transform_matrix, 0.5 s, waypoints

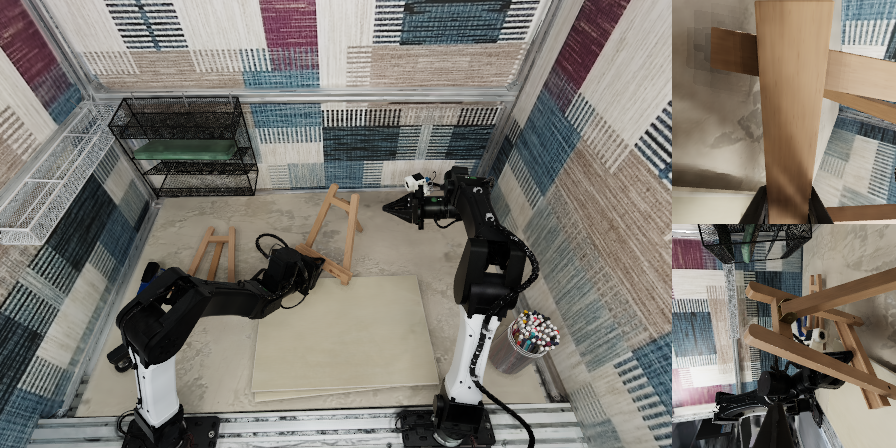R 454 -206 238, 17 97 -19, -4 -19 -98, 0. L 397 -23 70, 68 -55 -49, 40 -28 87, 23. Camera -114 -63 879, 63 -1 -78, -2 -100 -1
right matrix: 0.984 -0.043 0.173 0.454 -0.178 -0.185 0.967 -0.206 -0.009 -0.982 -0.190 0.238; gripper: 0.000
left matrix: 0.615 0.404 0.677 0.397 0.788 -0.277 -0.550 -0.023 -0.035 0.872 -0.489 0.070; gripper: 0.023

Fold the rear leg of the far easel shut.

right matrix: 0.983 -0.059 0.171 0.457 -0.179 -0.184 0.966 -0.168 -0.025 -0.981 -0.191 0.224
left matrix: 0.823 0.186 0.536 0.343 0.568 -0.262 -0.781 0.008 -0.005 0.947 -0.321 0.123; gripper: 0.000
